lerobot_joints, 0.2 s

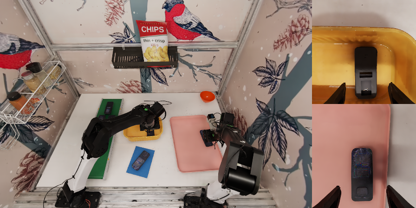R joints -17 89 52 -27 -12 -27, 344 -377 68, 46 7 -88, 20 -98 2, 66. L joints -44 130 111 -55 -15 -51, 393 -17 68, 37 2 -93, 15 -99 4, 62. Camera -131 -86 847, 68 4 -74, 4 -100 -1
{"right_j1.pos": -16.9, "right_j2.pos": 88.5, "right_j3.pos": 51.6, "right_j4.pos": -27.3, "right_j5.pos": -11.7, "right_j6.pos": -27.5, "right_grip.pos": 75, "left_j1.pos": -43.8, "left_j2.pos": 130.2, "left_j3.pos": 111.0, "left_j4.pos": -54.7, "left_j5.pos": -14.9, "left_j6.pos": -51.2, "left_grip.pos": 70}

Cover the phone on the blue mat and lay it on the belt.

{"right_j1.pos": -16.9, "right_j2.pos": 88.5, "right_j3.pos": 51.6, "right_j4.pos": -27.3, "right_j5.pos": -11.7, "right_j6.pos": -27.5, "right_grip.pos": 74, "left_j1.pos": -43.6, "left_j2.pos": 131.9, "left_j3.pos": 110.6, "left_j4.pos": -53.4, "left_j5.pos": -14.7, "left_j6.pos": -50.5, "left_grip.pos": 70}
